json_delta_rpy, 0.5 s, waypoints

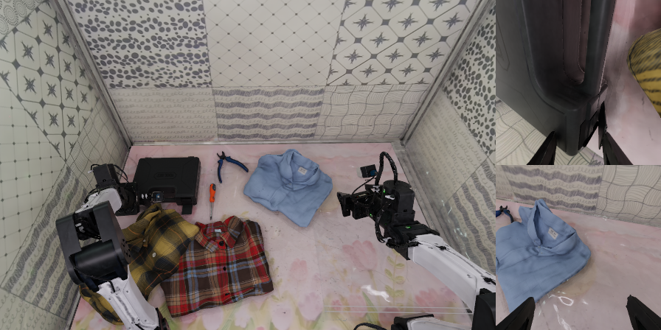R 376 -237 169, 84 22 -49, 26 -97 0, 91. L 433 467 64, 56 5 -83, -83 -6 -56, 45. Camera -112 77 893, 64 0 -77, -1 -100 -1

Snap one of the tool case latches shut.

{"right": {"position": {"x": 0.0, "y": 0.0, "z": 0.1}, "grip": 0.98}, "left": {"position": {"x": -18.4, "y": -7.6, "z": -21.9}, "rotation": {"roll": -1.1, "pitch": -5.1, "yaw": -0.4}, "grip": 0.33}}
